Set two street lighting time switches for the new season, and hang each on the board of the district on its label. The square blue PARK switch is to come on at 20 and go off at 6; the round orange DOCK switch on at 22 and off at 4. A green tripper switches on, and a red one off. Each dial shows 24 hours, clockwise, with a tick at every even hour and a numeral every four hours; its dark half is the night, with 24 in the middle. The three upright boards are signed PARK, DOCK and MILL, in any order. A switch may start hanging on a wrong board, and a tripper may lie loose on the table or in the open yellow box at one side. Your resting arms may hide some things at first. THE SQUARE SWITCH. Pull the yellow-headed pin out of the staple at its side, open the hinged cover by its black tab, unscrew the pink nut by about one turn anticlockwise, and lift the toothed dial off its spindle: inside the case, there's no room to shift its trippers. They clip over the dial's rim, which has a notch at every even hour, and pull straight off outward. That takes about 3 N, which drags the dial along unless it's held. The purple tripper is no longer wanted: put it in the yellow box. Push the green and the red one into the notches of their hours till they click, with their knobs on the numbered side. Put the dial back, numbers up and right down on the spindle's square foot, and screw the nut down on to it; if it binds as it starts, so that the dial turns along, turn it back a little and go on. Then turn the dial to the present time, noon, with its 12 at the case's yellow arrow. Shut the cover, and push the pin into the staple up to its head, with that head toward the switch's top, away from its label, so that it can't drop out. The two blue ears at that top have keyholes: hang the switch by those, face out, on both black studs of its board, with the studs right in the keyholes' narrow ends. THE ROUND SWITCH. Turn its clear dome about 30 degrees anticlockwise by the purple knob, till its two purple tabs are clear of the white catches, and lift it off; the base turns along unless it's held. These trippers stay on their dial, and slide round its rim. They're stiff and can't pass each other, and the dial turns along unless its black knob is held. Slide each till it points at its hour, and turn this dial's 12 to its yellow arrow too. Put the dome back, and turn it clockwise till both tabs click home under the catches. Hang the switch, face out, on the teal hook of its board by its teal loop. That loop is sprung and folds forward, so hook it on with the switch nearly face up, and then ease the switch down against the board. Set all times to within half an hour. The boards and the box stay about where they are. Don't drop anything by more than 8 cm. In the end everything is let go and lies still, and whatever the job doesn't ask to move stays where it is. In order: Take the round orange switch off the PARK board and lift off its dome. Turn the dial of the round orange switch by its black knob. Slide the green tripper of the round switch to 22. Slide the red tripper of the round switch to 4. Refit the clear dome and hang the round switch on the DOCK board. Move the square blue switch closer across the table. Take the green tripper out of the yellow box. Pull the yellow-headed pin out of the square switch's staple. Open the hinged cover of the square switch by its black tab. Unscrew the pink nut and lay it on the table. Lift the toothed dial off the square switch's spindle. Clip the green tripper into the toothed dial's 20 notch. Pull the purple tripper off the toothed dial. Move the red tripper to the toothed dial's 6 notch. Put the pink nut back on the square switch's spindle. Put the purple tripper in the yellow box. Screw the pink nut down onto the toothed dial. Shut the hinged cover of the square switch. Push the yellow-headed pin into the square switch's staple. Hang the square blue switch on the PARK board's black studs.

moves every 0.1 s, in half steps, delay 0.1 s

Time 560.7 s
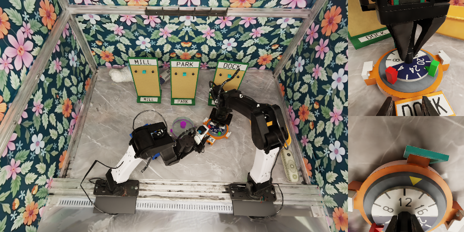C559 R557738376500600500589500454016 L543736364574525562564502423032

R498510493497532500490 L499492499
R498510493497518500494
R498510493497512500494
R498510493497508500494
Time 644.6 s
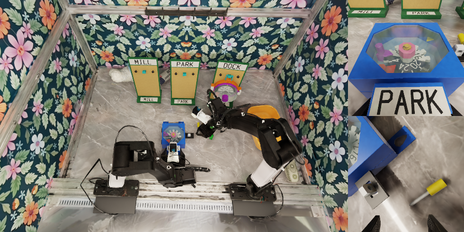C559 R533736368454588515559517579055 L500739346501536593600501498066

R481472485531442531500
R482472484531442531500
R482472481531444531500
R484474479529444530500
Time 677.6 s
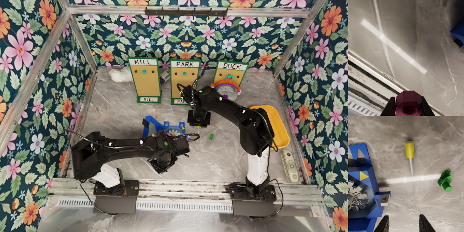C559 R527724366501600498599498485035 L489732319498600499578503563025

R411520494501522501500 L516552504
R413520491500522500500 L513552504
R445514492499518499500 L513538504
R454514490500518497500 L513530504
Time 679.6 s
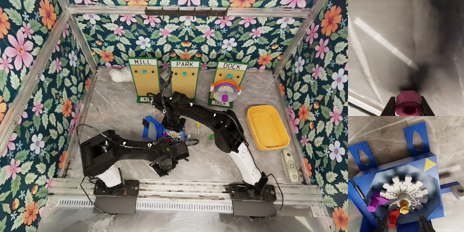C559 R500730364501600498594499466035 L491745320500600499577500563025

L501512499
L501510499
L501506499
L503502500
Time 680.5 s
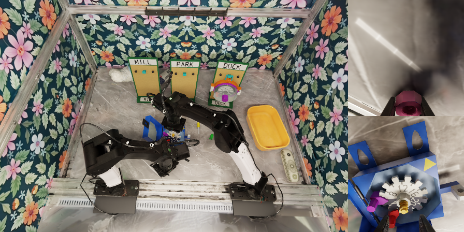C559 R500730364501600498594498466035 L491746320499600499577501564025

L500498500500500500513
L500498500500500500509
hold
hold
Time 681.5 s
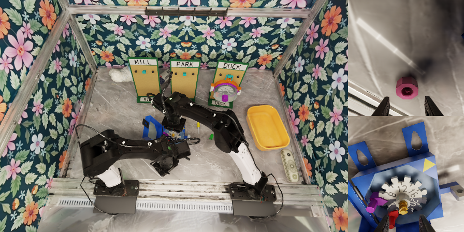C559 R500731364501600498594498466035 L492741320500600499577501564038

L488422495
L508446500512510505500
L531468507526520508500
L553486516536528509500
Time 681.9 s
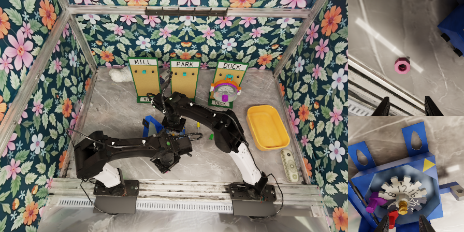C559 R500731364501600498594498466035 L494730320501600502579498562038

L561496529543528510500
L567498537547528508496
L572494540551530504500
L577492544552534502495
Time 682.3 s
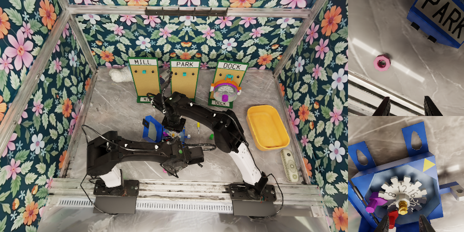C559 R500731364501600498594498466035 L503731321496598519587494549036

L578490545552534502500
L575490548552536502500
L575490548555536502500
L573492548555536502500
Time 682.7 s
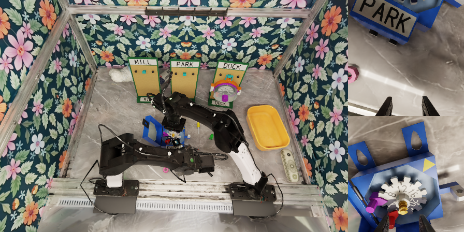C559 R500731364501600498594498466035 L513732325499591540594487532032

L574492550555536502500
L574492552555536502500
L576490554554538501500
L573492554555538502500
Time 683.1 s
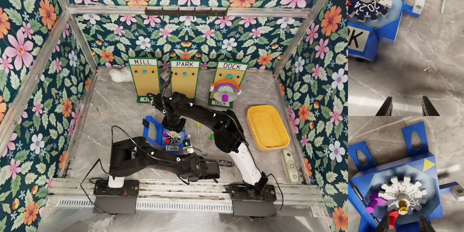C559 R500731364501600498594498466035 L521734331505580559598485513032

L569496553555538502500
L562502554555538505500
L559504554557538503500
L562498557558536502500
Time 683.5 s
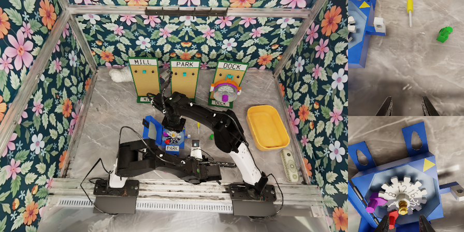C559 R500731364501600498594498466035 L529737337515566573599488491032

L564494557557536501500
L565490560557532498500
L560484559554528495500
L551474548545522493500
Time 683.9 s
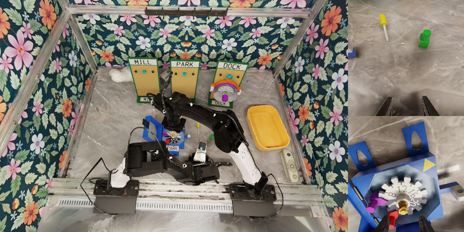C559 R500731364501600498594498466035 L536743343528550582595497469032

L544468541534516490500
L537462537525508488500
L527470536519504491500
L521480530515502492500
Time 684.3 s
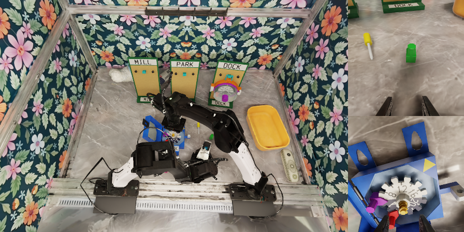C559 R500731364501600498594498466035 L541743348536539585592501460032

L520484529511502494500
L521484528510502493500
L524482527510502493500
L524484525508504491500
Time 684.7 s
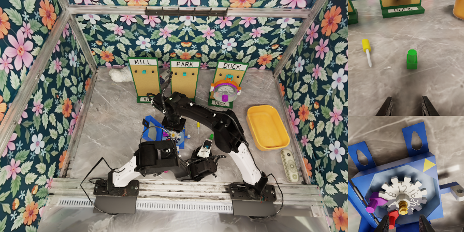C559 R500731364501600498594498466035 L542743351537536586591503459032

L519484518508504491500
L518484513505502491500
L515482511505502491500
L513484509505500491500
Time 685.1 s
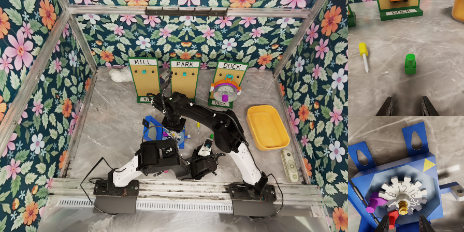C559 R500731364501600498594498466035 L543743352538535586591504458032

L512484511505500491500
L510486510504500493500
L509486508504500493500
L507486507503500494500
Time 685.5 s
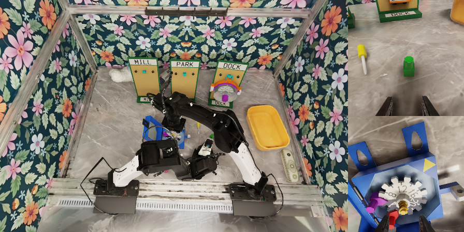C559 R500731364501600498594498466035 L544743353539533586591503458032

L506492503
hold
hold
hold
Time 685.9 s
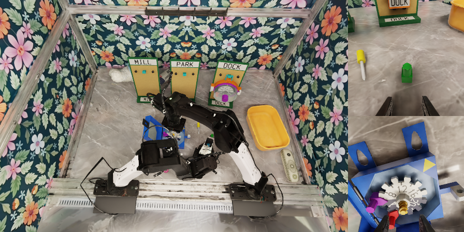C559 R500731364501600498594498466035 L545741353540531586591501458032

hold
R497514494501494501500 L506508517496498502500
R493526490501490501500 L514512529493496505500
R491528489501488501500 L514514532492496506500
R486518495504488504500 L510516528492498506500
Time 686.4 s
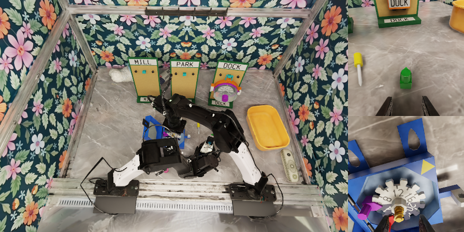C559 R501734363503600497595496468035 L547741356539532587591500459032

R484512499506490505500 L505520521490500507500
R487512499504492504500 L503522517492500506500
R489508500504494504500 L505518515493500505500
R489508500503496503500 L505514513494500503500
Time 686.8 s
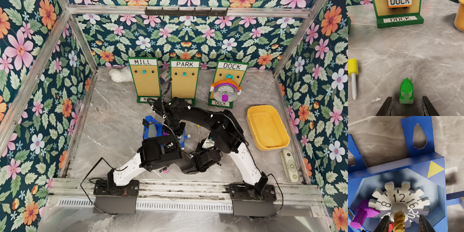C559 R501738363502600498596497471035 L549742361537534586592501460032

R493510499 L503512511494500503500
R493512499 L505510513
R494516497 L503508511
R494512497 L502510507
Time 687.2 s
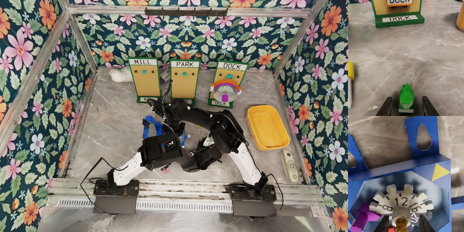C559 R500739363501600498596498471035 L550742363537535586592501460032

R494508497 L499510501
R494506497 L497510500
R496504499 L497508497
R497504497 L497506500
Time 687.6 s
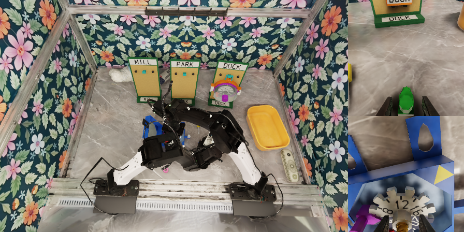C559 R500740363501600499596499471035 L550743364537536586592501460032

R497502497 L497506500
hold
hold
hold
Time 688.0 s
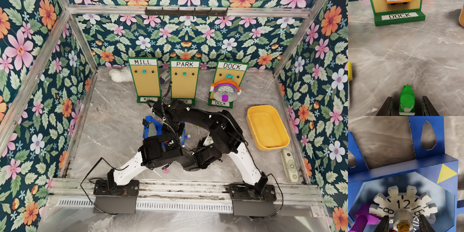C559 R499741363501600499596499472035 L550744364537537585591502460032

hold
hold
R500500500501500501477 L500498500501498499480
R500500500501500501477 L500498500500500500480
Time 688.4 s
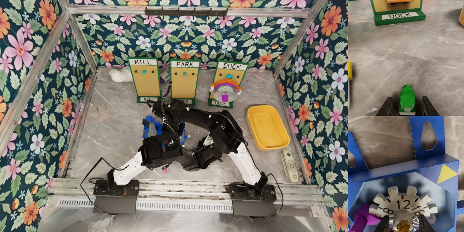C559 R499741363501600499596499472030 L550744364537537585592502460028

R500500500500500500487 L500498500500500500490
R501498499500500500492
R500498500500500500492
R501498499500500500492
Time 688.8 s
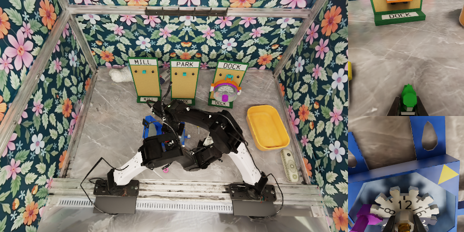C559 R499741363501600499596499472020 L550744364537537585592502460016

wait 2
R500484500
R501468499
R501452499 L500484492
R500436500 L497472483501504499500
R500410500 L495466468504506498500
R500394500 L491460454506510497500
R501412499 L498462460505510494500
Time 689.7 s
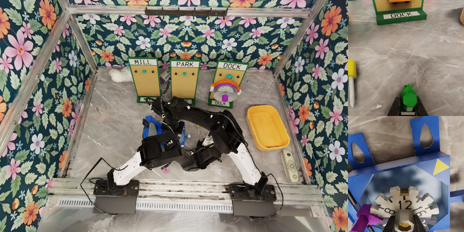C559 R499734363502600499596498472020 L548743362537538585591503459016

R515416498501508501490 L502462453507512493500
R531420496500514500490 L502462450508512491500
R554430498500530500490 L498462441510514493500
R568432506504544504490 L500458435511516491500
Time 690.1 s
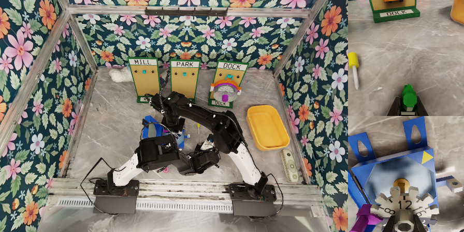C559 R500728362504600497596496471020 L547743356541538583589503455016

R581444510506554505490 L503456456510510490500
R584458518506560505490 L505458477510504490500
R574468523507560507490 L505462494507502490500
R570472521509560508490 L503466497507500493500
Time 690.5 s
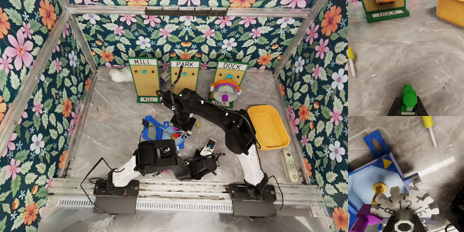C559 R514723362505600496586494450020 L547741349546536581586503450016

R569472520509560508490 L501470496507500493500
R567470519510560510490 L501470496505500494500
R569470520510560510490 L501474496505500494500
R570472519509560508490 L503482494
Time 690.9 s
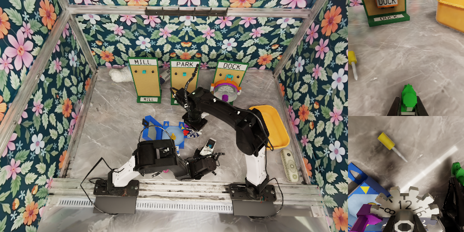C559 R526723363505600496569494428020 L547739349547534582587502450016

R570472519509560508490 L501494496
R570474519507558507490
R570474516507558507490 L500504500
R570476516507558507490 L500504500
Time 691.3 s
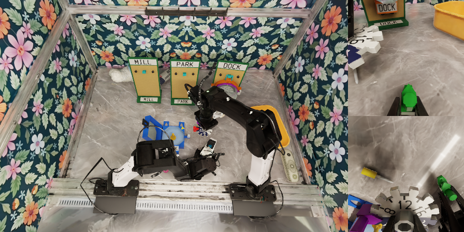C559 R539723364504600496547495412020 L547737349547531582586501450016

R570476513509558505490 L500504500
R571476511507558504490 L500504500
R568494512507556504490 L500504500
R567510513507554504490 L500504500
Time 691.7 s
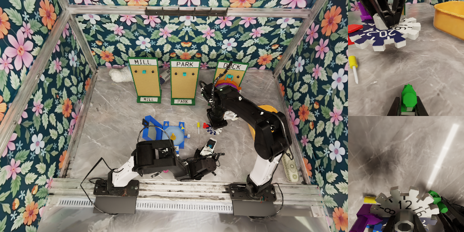C559 R551722366503600496521496402020 L547737349547531582586501450016

R544510511506538505490 L500504500
R520516513509524505490 L500504500
R502520515510514507490
R498526511509510505490
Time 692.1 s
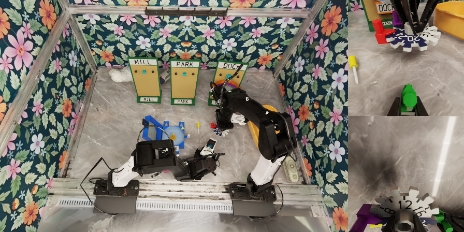C559 R559728366503600495503495400020 L547737349547531582586501450016

R496514513509508505490
R496510516509506505490
R495510514506506505490
R498512511504506504490
